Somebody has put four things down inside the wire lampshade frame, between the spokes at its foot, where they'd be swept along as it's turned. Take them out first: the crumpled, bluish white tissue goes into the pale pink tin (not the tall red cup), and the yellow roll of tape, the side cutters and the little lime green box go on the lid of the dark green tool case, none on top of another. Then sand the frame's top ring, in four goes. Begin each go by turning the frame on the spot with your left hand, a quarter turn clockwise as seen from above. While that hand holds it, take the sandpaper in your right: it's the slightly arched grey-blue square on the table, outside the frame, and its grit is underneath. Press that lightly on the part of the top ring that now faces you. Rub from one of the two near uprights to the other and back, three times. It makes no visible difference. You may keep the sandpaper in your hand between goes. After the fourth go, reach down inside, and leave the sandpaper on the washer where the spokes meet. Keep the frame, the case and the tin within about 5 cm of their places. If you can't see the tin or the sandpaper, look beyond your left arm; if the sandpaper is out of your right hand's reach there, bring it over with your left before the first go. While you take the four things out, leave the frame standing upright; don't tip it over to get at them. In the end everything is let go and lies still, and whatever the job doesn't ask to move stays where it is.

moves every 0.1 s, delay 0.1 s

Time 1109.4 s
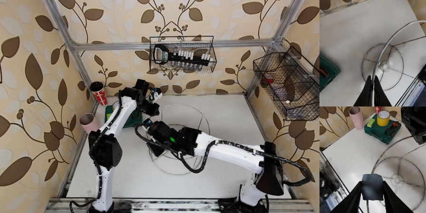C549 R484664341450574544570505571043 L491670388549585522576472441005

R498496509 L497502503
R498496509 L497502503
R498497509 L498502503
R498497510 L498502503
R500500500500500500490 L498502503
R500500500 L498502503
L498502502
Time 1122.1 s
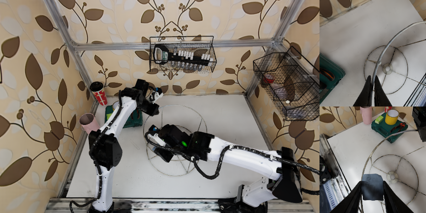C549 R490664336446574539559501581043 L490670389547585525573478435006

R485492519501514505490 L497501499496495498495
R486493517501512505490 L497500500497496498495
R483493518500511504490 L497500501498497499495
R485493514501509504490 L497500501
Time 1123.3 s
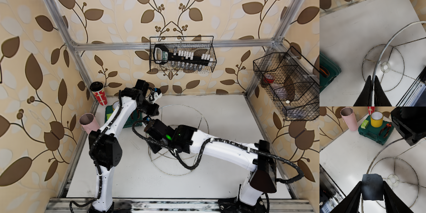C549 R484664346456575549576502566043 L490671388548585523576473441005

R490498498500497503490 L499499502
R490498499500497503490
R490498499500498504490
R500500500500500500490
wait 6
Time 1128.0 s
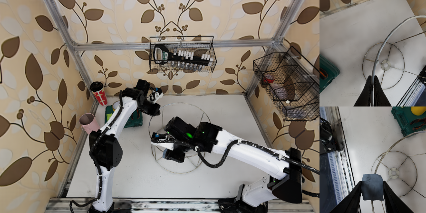C549 R501664328452586516524496597043 L492670388549584523576472441004

R516505490496489496490 L497501499
R524505487497485496490 L497501499
R529506484497483497490 L497501499
R532507485498483497490 L497501499
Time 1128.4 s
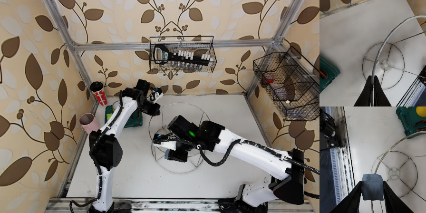C549 R504664327451587510516497599043 L492670388549584523576472441004

R532507487499483497490 L498502498
R531506489500483497490 L498502498
R531506491501484496490 L498501498
R531506493502484497490 L498501498
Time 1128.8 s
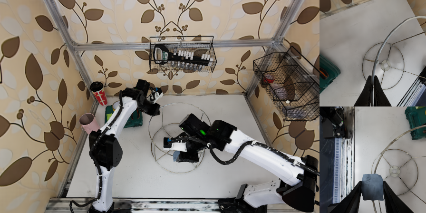C549 R513664325450586503501497600043 L491670388548584524576473441004

R530505495502484497490 L498501497
R530505497502484499490 L499501497
R529504499502484500490 L499502497
R528504502503484502490 L499502496
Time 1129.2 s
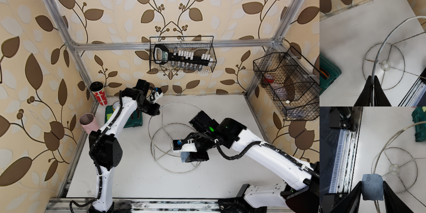C549 R521664324448586497487495599043 L491670388548584524576474440004

R527503503503484503490 L500501496
R524503506503485504490 L500501496
R521503506503487505490 L500501496
R516503507503489505490 L500501495
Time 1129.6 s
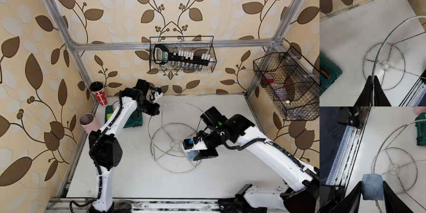C549 R529665326444583491476495597043 L491670389548584525576474440004

R511503507504491505490 L501501495
R509503509504494503490 L501501496
R506502510504495502490 L501501496
R506502512503497501490 L501501496
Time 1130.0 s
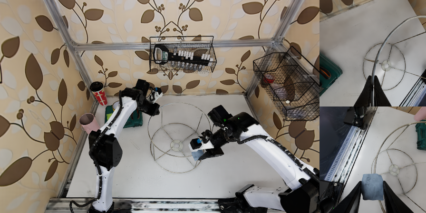C549 R533665326440579486470493595043 L491670389548584525576475440004

R506502514503498501490 L501501496
R506502514504499500490 L501501496
R506502514505500498490 L501501496
R505503514505501496490 L502500497
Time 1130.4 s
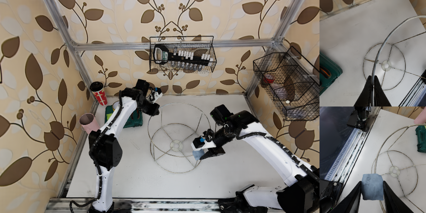C549 R534665327437576483467494594043 L490670389547585524576475441004

R504503513505502496490 L502500497
R504503513504502496490 L502500497
R504503514504502496490 L502500497
R504503514504503496490 L502500498
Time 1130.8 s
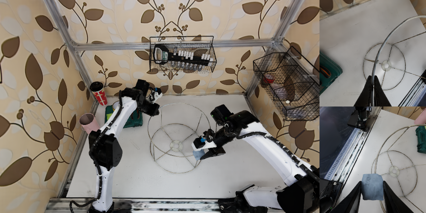C549 R534665327437576483466493594043 L490670388547585524577475441004

R503503513505503496490 L502500498
R502502512505502497490 L502499498
R502502511505502497490 L503499498
R502502511505502498490 L503499499
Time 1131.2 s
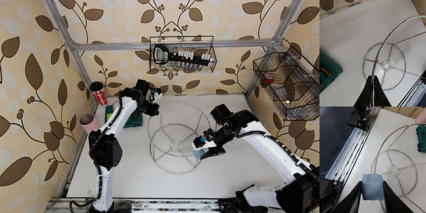C549 R534665327438576483466494594043 L490671388546585524577475442004

R501502510504502498490 L503499498
R501502510504502498490 L503499498
R501502508504501498490 L503499498
R502502508503501498490 L502499498
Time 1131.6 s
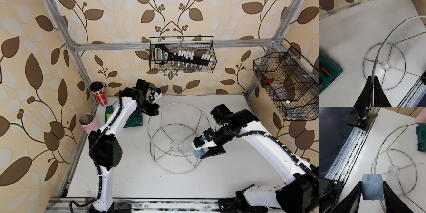C549 R535665327438577483467494594043 L490670389546585524577475442004

R501502508503501499490 L502499498
R501502507503501499490 L502499498
R501502507504501499490 L502500498
R501502508504501499490
R501502507504501499490
R501502507504501499490
R501502507504501499490
R501502507504501499490
R487498502500507502490
R473495497497514505490
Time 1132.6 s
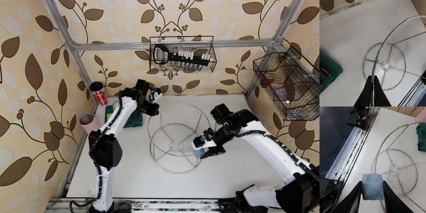C549 R534665327439577483468495595043 L490670389546585525577475442004

R472495497497514505490
R469496499496518508490
R467496503494522511490 L501501499498497500496
R462495504497523512490 L501500500498496499496
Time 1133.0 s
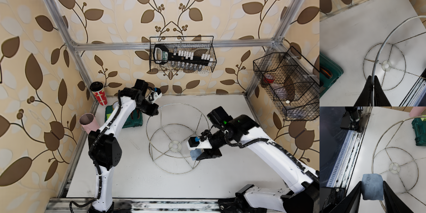C549 R530665326437578494486497599043 L489670388548585523574475438004

R458495503497522512490 L503500500498496499496
R453496502497520512490 L504500500498496499496
R453495502498518513490 L504500500498495499496
R455494503499518512490 L505499500498495498496
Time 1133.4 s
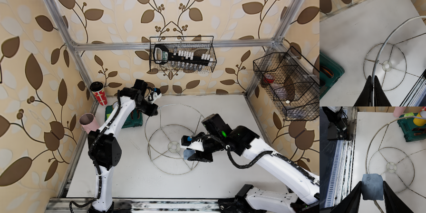C549 R521665327435575509508496600043 L488671388547585523574476437005

R456493504499517511490 L505499500498495498496
R456493505499517510490 L504499500498496498496
R456493506499516509490 L502500501498496499496
R456492508500516509490 L501500500498497499496
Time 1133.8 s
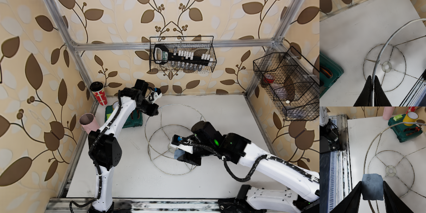C549 R512665327435573519524496597043 L489670388547585524575476438005

R454492511500515509490 L501500500498497499496
R455492513500515508490
R458491515500516508490
R461490517500517507490 L500501498
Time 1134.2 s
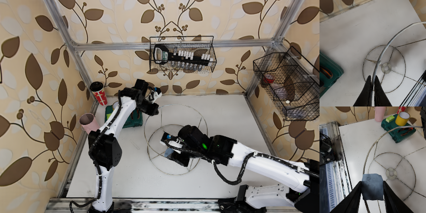C549 R502665329438573529538497592043 L489670389547584525575476439006

R464491516499517507490 L500502497497498500495
R466493518498518506490 L500502497497498500495
R467494519497518506490 L500502497497499500495
R468494520497518506490 L499502498
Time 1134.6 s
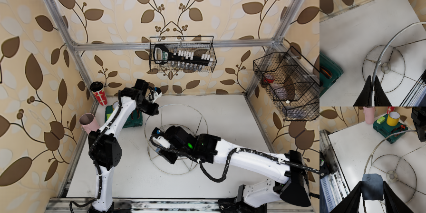C549 R493664335444573539554497584043 L490670389548584524576474440005

R471495521497518506490 L499501499
R481494511497513505490
R483494509497510505490 L497501502
R484495508497509504490 L497501503
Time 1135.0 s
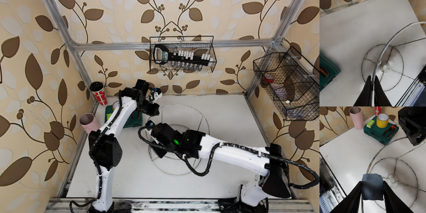C549 R487664342450573548569499573043 L491670388548585522576472442005

R480497509497507504490 L497501504502501502496
R483498505497504504490 L496500505503501502496
R484498502497502504490 L496500505503501502496
R485498501497500504490 L496501504
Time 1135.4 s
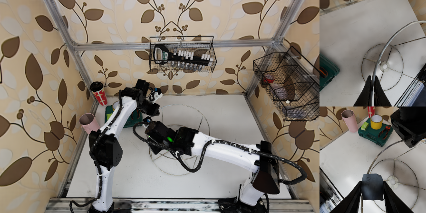C549 R484664346455573552576500565043 L491670387548585522576472441005

R484497502497500504490 L497501504
R485497500497499505490 L497501503
R486499496496497504490 L497501503
R488502492495495503490 L497501503
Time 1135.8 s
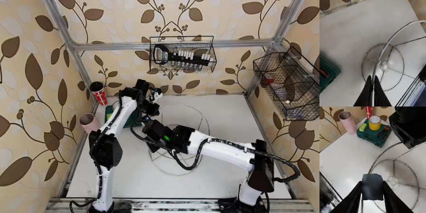C549 R483664348457573553577500563043 L491670388548585522575473440005

R488502490495494503490 L497501502
R489502490495494503490 L498501502
R489502490495494503490 L498501502
R488502490495494503490 L498501502
R488502490495494503490 L498500502
R500500500500500500490 L498500502
L499500502
hold
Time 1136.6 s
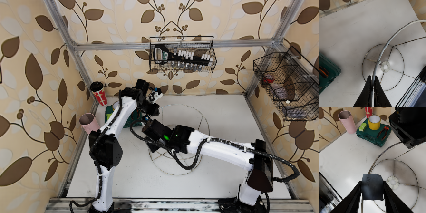C549 R483663348457573553578499563043 L490670388548585522575473440005

hold
R499500498
R499501498
R499501498
R499501498
R499501498
R499500498
R499500498
R499500498
R499500499
R499501498
R499501499
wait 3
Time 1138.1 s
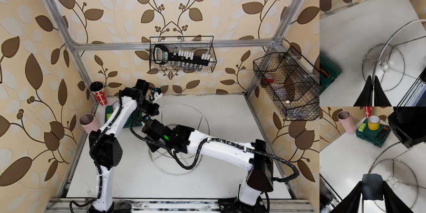C549 R483663348458573554578499563043 L490670388548585523576474440005

R499500498
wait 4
R498507485497495499490
R497514472494490497490
R498521462492486495490
R506520455488480491490
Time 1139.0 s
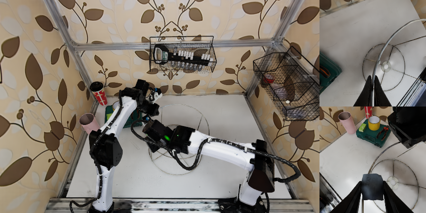C549 R483664348456572554578500563043 L490671388547585522576474441005

R514520448485474486490 L501498502
R519517445483469482490 L501498504
R523514445481467479490 L501497506503499499496
R524511448483464479490 L502497507504499498496
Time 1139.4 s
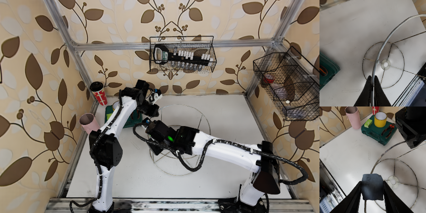C549 R485664343453576545569499573043 L490671386547586519576472441004

R526509451485463479490 L502497508504499499496
R530509458490466484490 L502497507504500499497
R534508460492470488490 L501497506504501499497
R530508465493477490490 L501497506504501499497
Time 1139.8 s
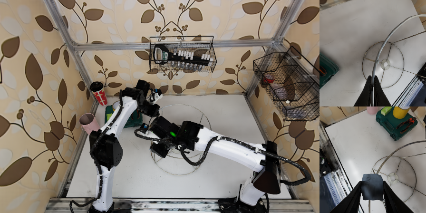C549 R488663336453584527546497589043 L491671386547586520576471442004

R531508467493482491490 L500497505504501499497
R528508473494485492490 L499497504503501500497
R528508477495487493490 L499497503503501500497
R528508477495489492490 L499497503503502500497
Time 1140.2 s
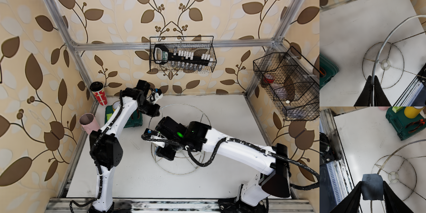C549 R494664331451585519532497595043 L491671387548585521577471442004

R525508480495491492490 L498498502503502500497
R524508482495492492490 L498498502
R524508483495493492490 L498498501
R525508483495494492490 L498499501
